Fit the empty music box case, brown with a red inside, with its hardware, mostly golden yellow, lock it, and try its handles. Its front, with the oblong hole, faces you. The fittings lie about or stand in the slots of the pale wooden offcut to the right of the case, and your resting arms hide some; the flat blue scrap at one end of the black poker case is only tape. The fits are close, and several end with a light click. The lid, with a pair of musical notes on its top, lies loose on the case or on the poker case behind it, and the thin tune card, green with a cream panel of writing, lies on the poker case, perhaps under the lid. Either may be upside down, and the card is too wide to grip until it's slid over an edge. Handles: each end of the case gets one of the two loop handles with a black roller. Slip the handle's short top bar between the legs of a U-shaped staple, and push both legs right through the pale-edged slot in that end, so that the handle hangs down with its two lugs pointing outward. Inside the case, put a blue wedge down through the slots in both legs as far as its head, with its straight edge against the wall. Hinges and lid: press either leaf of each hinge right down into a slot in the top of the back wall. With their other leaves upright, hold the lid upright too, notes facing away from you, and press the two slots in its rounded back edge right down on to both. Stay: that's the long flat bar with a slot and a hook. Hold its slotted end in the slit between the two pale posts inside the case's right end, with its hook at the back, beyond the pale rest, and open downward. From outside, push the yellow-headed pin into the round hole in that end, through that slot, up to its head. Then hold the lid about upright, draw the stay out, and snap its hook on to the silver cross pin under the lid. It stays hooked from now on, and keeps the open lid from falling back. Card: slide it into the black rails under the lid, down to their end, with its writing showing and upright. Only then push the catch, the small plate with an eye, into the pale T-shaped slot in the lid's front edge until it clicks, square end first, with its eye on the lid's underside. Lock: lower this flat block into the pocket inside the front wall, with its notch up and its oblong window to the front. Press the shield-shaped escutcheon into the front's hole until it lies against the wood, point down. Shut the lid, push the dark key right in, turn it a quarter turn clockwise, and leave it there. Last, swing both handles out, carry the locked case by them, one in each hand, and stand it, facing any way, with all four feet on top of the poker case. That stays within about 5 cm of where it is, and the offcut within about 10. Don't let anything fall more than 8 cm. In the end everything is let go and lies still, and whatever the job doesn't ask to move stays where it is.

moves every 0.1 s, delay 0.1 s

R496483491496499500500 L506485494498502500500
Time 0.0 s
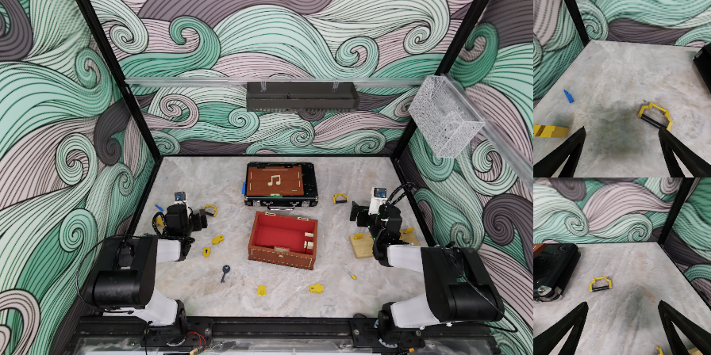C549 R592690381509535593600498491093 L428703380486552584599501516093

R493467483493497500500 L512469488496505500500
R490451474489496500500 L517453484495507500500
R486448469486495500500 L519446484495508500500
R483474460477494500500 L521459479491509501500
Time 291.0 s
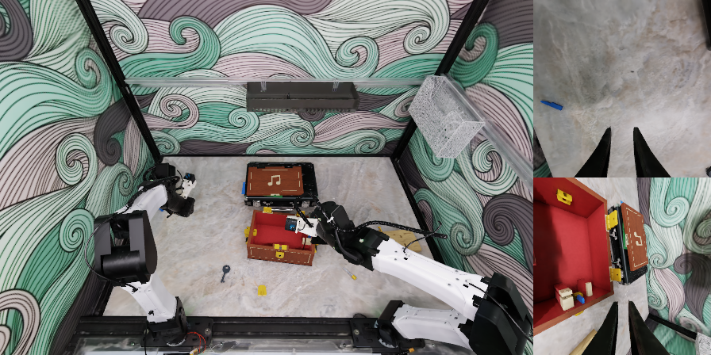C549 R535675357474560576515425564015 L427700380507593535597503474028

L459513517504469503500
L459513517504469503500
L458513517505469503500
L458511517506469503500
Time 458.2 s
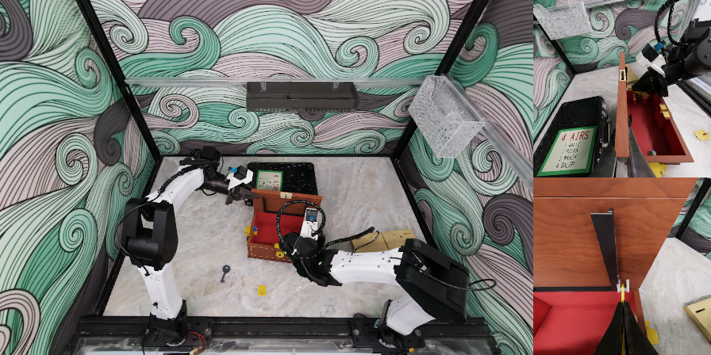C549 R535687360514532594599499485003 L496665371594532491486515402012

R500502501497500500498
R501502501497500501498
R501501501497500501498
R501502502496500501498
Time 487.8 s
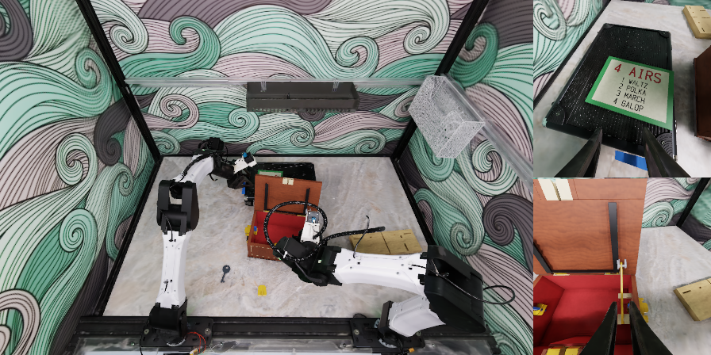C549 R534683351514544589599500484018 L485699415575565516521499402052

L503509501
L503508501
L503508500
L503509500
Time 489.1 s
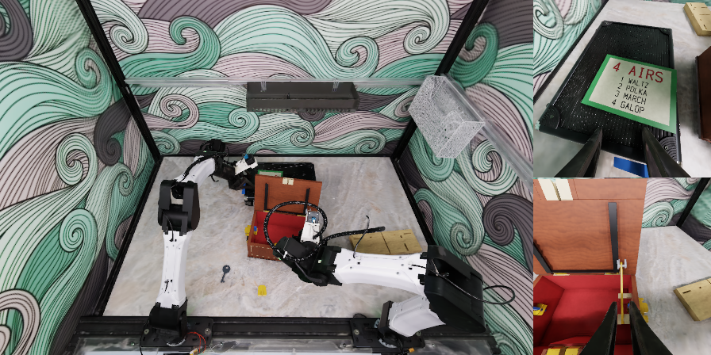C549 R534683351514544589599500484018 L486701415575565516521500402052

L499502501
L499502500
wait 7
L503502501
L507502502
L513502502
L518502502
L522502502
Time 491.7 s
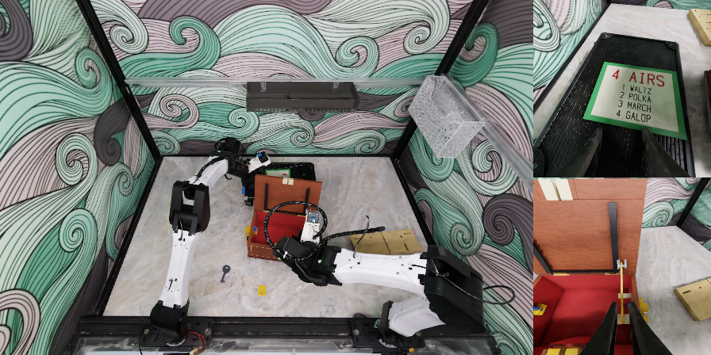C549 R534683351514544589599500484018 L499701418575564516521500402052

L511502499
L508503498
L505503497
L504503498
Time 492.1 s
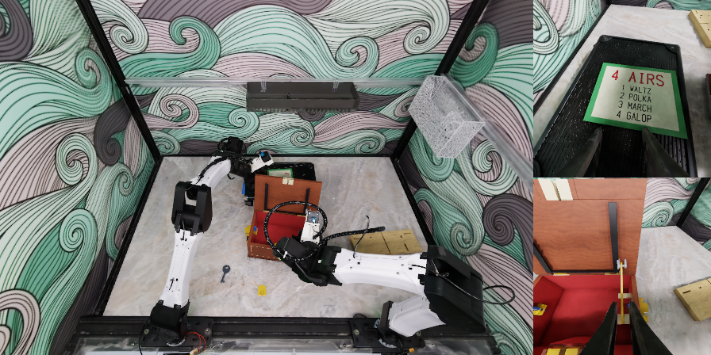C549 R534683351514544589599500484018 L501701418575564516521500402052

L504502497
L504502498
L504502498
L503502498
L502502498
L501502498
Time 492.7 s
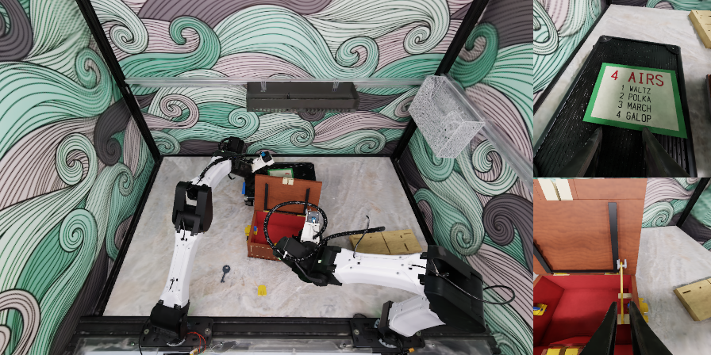C549 R534683351514544589599500484018 L502701418575564516521500402052

L500502498
L500502498
L500502498
L500502498
L500502498
L500502498
L500502498
L500502498
L500502498
L505503499
L511503500
L516503501
L519503503500500500500
L517503504
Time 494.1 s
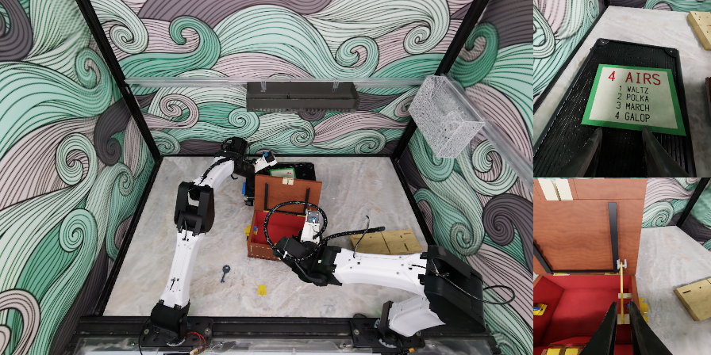C549 R534683351514544589599500484018 L506701418576564516520500402052

L515503505
L514503507500498500500
L514503507
L514503507500498498500
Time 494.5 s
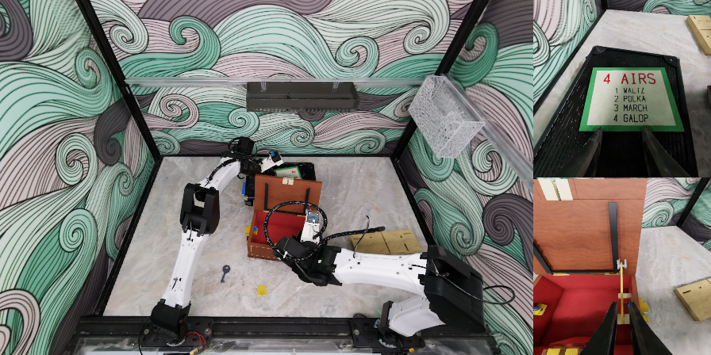C549 R534683351514544589599500484018 L512701418576563515519500402052

L515503507500498497500
L514503506501498496500
L513503506501498496500
L511503506501498496500
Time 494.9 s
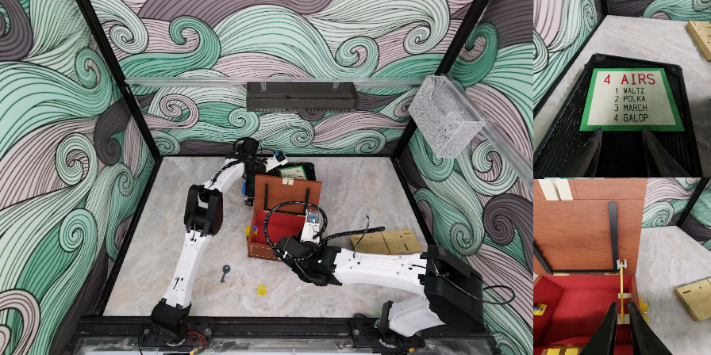C549 R534683351514544589599500484018 L517701419578560516520500402052

L506503506500498497500
L505503506501499497500
L505503505501499497500
L507503505501499496500
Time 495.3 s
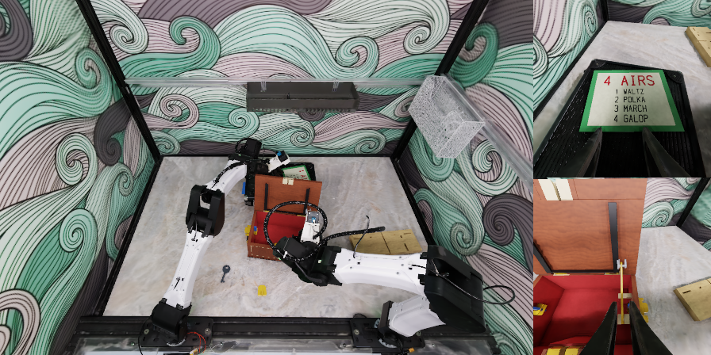C549 R534683351514544589599500484018 L520701420580558516520500402052

L508503505501499496500
L505503505501499497500
L503503504
L500503503
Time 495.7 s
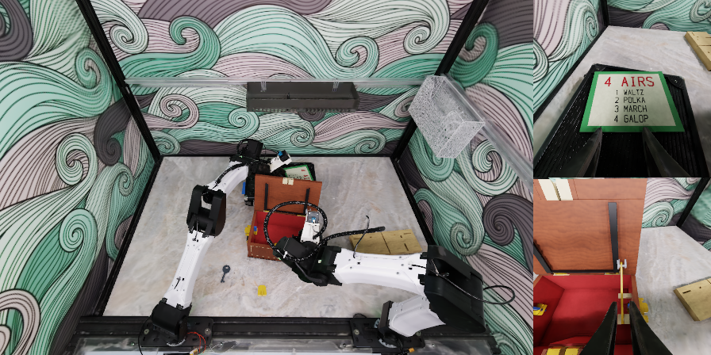C549 R534683351514544589599500484018 L522701420582555517520500402052

L499503503
L499503503
L498503503
L498503503
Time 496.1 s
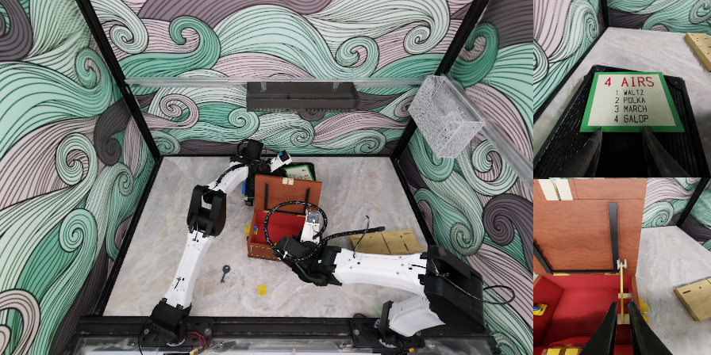C549 R534683351514544589599500484018 L522701420582554517520500402052

L498503503
L498503502
L498503502
L498503502
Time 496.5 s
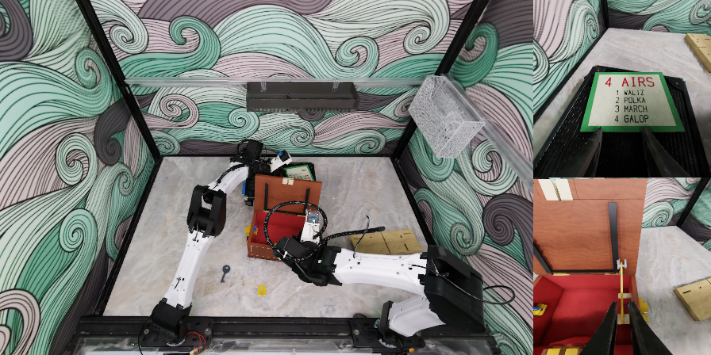C549 R534683351514544589599500484018 L523701420583554517520500402052

L498503501
L498503501
L498502501
L498503501
L498502501
L498502501
L498502500
L498502501
L499502500
L499502500
L499502500
L500502500
hold
L500502500
L503502501500500498500
L508501502501500496500
L511501502501501494500
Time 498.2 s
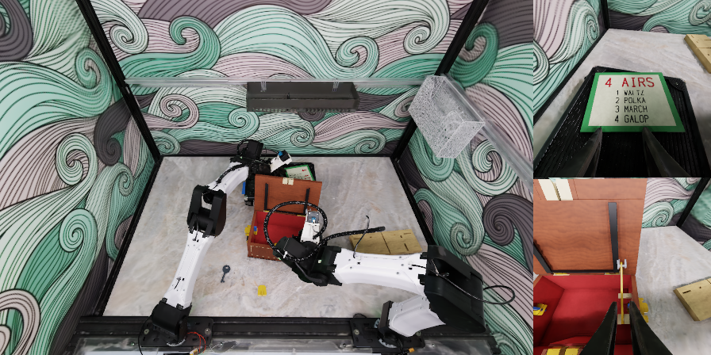C549 R534683351514544589599500484018 L523701421583553517520500402052

L512501502501501494500
L511501501500501495500
L511501499500501496500
L512501499499501497500
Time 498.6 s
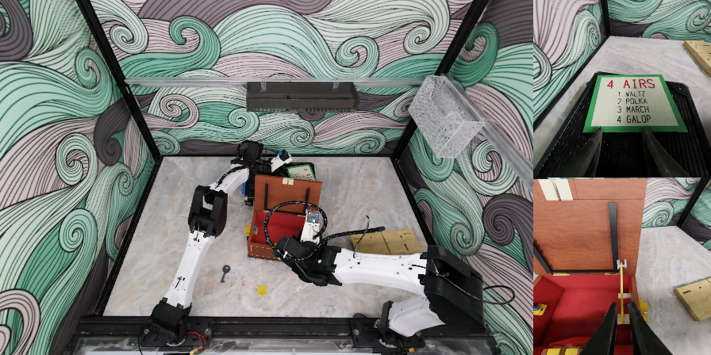C549 R534683351514544589599500484018 L525700422586548518520501402052

L512502498
L513501498499501498500
L514501497500501498500
L514501496
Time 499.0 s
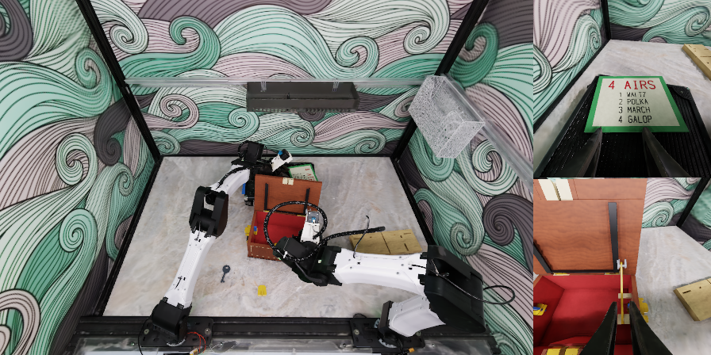C549 R534683351514544589599500484018 L526700423588545518520500402052

L512501496
L511502495
L510502494
L509502494
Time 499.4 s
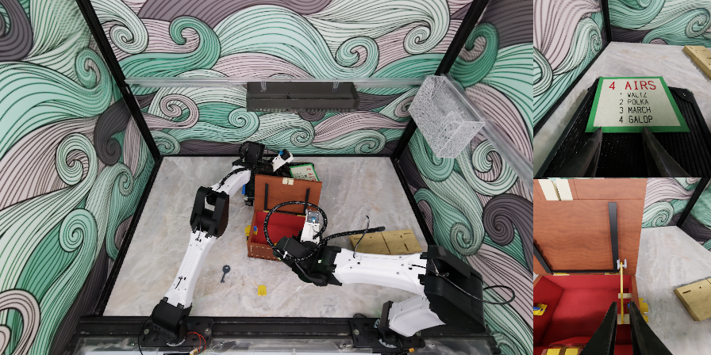C549 R534683351514544589599500484018 L527700424588544518520501402052

L509502494
L508502494
L506502494
L505502494
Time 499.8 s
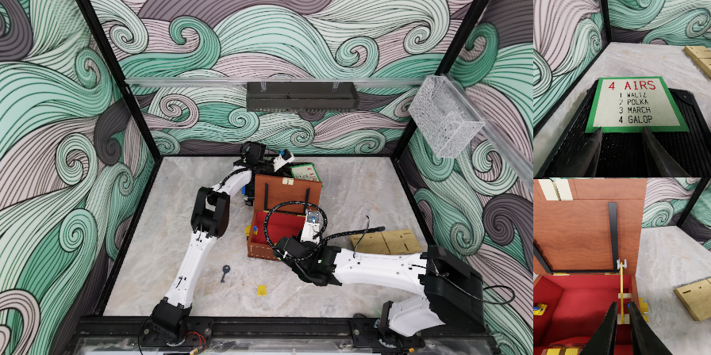C549 R534683351514544589599500484018 L528700424588543518520502402052

L503502495
L503502495
L503502495
L503502495
L502501496
L502501496
L501501496
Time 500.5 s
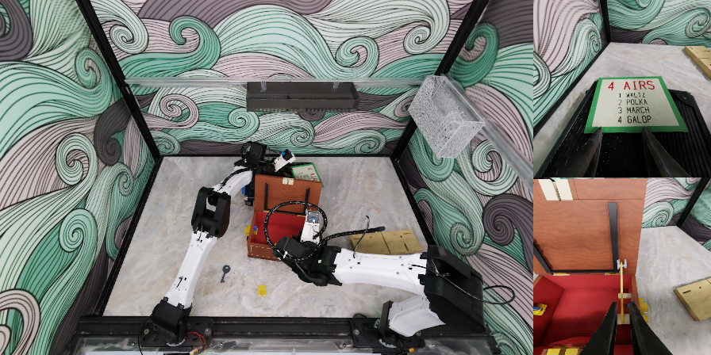C549 R534683351514544589599500484018 L529700423588543518520502402052

L501501496
L501501497
L501501497
L501501497
L501501497
L500501497
L500501497
L500501497
L500502497
L500501498
L500502498
L500502498
L500502498
L500502498
R502498499497502507500 L491498498498500501500
R503496497495504513500 L482495497498499502500
R505493495493505519500 L469489495498499504500
R504491493492506523500 L458482494498499506500
R506492492492506523500 L449477495499498507500
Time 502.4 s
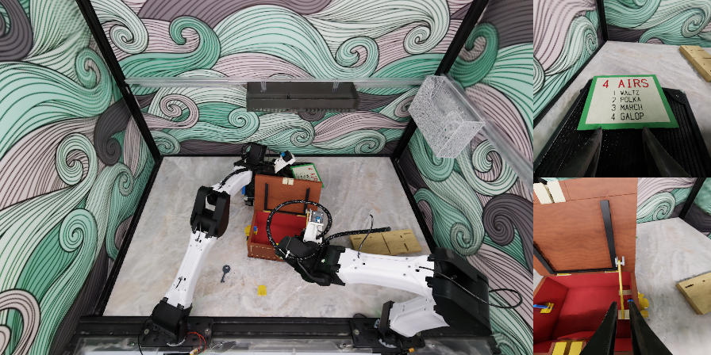C549 R535682350511549587598510482018 L528700420588545515517500401052

R506495490492506522500 L441473498499495507500
R505498491493505518500 L445471502500494505500
R507501491494504517505 L443468505501492505500
R509503491494504516505 L444465505503492505500
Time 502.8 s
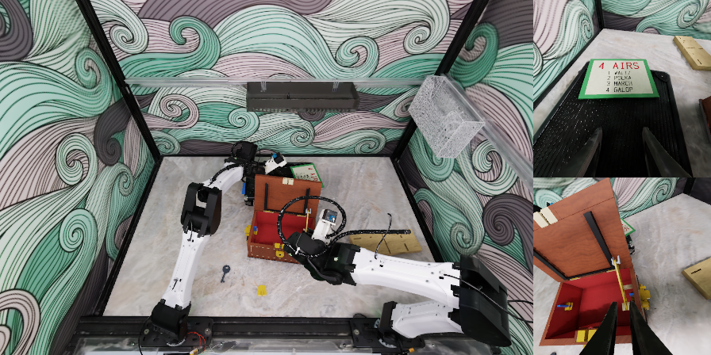C549 R536679347504555584593529476019 L517700416584552512517496402052

R511504491494503515500 L446463504504492505500
R512505492495503516500 L454449507511494506500
R512506493495503516500 L463435509517497506500
R510506494496503515500 L473427510520499505500
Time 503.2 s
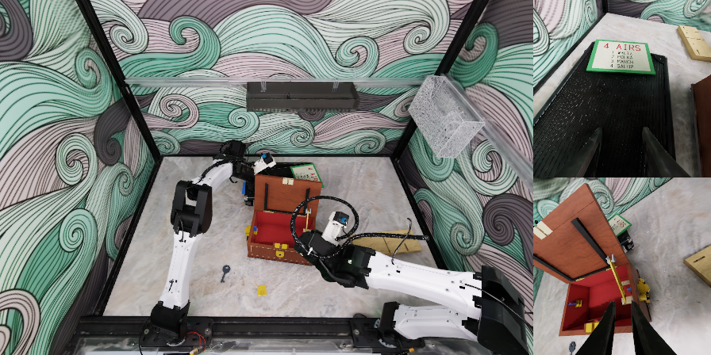C549 R540679345498558582586542472022 L504700413578561513522493403052

R504503497497502512500 L482428512521500501500
R499503499498501508500 L487428517521499497500
R498503501498500504500 L491428521521499494500
R498503501499500503500 L492429522521499493500
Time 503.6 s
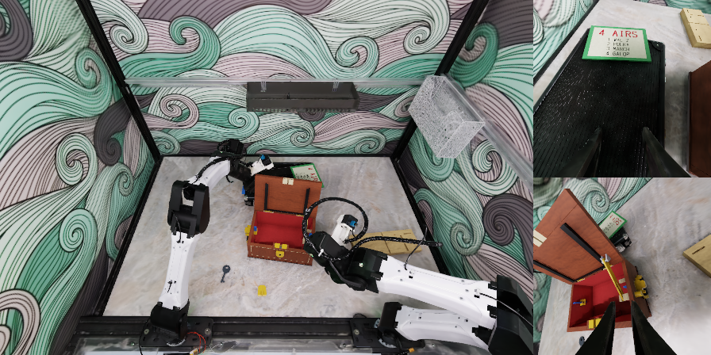C549 R542679343494559580581550469022 L501700411573567512521494402052

R499503501 L493429522521499493500
R499503501 L493429523521499492500
R500502501 L494431522520499492500
R504501502499501506500 L499426514523502495500
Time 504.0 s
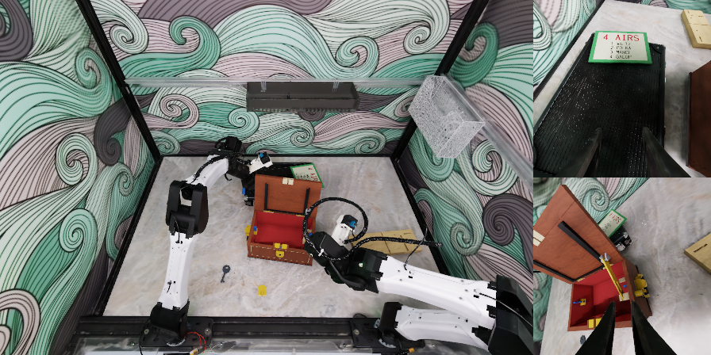C549 R542680344493560580580551469022 L499695413573566516522499402052

R508501502499501511500 L505429503523505499500
R510501501499502514500 L509442494519507502500
R509500504500501516500 L506452489518507505500
R508500507500500517500 L505462484516507508500
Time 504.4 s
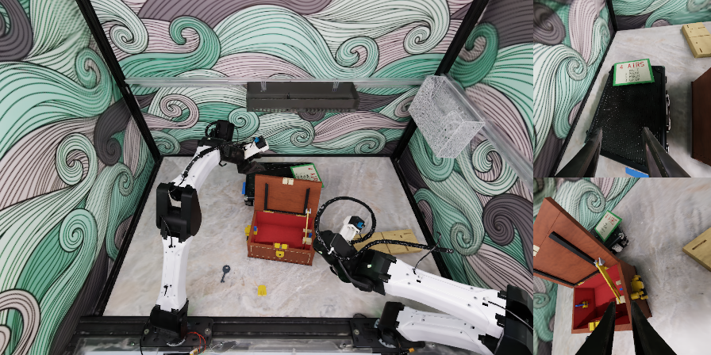C549 R546681344490560580574558466022 L497673416576559528520521404052

R507501509501499516500 L504470481513506509500
R506500514502498516506 L502471478514506510505
R504500519503496517506 L500472475514506511505
R503499520503495515500 L499478476513505510500
